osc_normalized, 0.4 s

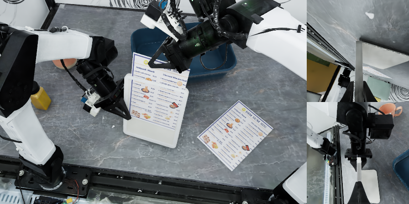R 239 57 264, -8 78 -63, 92 -18 -34, 0. L 191 127 85, -37 -60 -71, 93 -18 -33, 13. Camera -141 9 708, 52 7 -85, 13 -99 0

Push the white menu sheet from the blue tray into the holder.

[-0.037, 0.017, -0.090, 0.000, 0.000, 0.000, 1.00, 0.000, 0.000, 0.000, 0.000, 0.000, 0.000, 1.00]
